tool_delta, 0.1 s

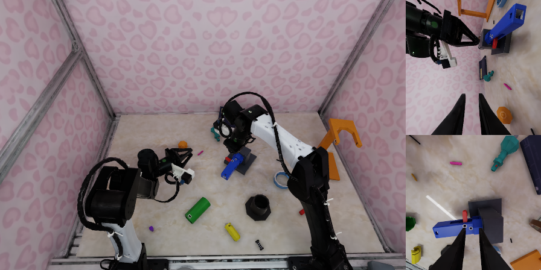R 120 740 527, -12 98 17, 68 -4 73, 23. L -59 727 497, 81 9 57, -2 99 -13, 24. Camera 871, 0 78 63, 100 0 0

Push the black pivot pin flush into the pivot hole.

R476535489501496496501 L500500500500500500501
